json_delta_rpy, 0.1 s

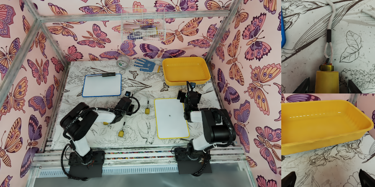R 374 -338 89, 87 -26 -41, -26 -96 5, 93. L 329 67 17, 66 -23 -72, -34 -94 -2, 57. Camera -150 -9 974, 51 -1 -86, -4 -100 -1

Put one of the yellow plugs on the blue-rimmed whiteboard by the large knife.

{"left": {"position": {"x": 0.0, "y": -0.4, "z": 0.3}, "grip": 0.60}}
